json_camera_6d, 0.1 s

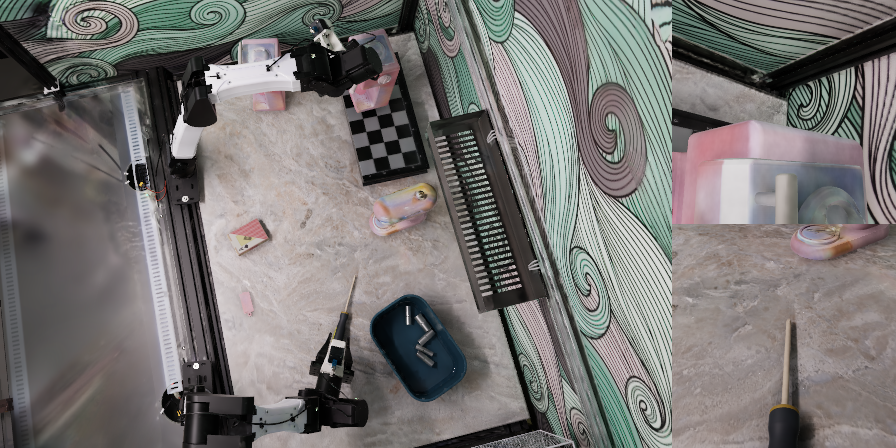R 6 278 1305, 21 -81 55, 97 22 -4, 39. L 47 -404 1278, 28 -60 75, 71 -40 -58, 7. Camera 1417, 0 -24 -97
{"right": {"position": [0.006, 0.278, 1.305], "rotation": [0.095, -0.541, -0.836, 0.974, 0.225, -0.035], "gripper": 0.039}, "left": {"position": [0.047, -0.404, 1.278], "rotation": [-0.648, -0.694, -0.313, 0.709, -0.398, -0.582], "gripper": 0.007}}

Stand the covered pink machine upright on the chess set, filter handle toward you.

{"right": {"position": [0.006, 0.277, 1.305], "rotation": [0.094, -0.541, -0.836, 0.974, 0.224, -0.036], "gripper": 0.040}, "left": {"position": [0.048, -0.418, 1.283], "rotation": [-0.681, -0.638, -0.360, 0.692, -0.399, -0.602], "gripper": 0.000}}
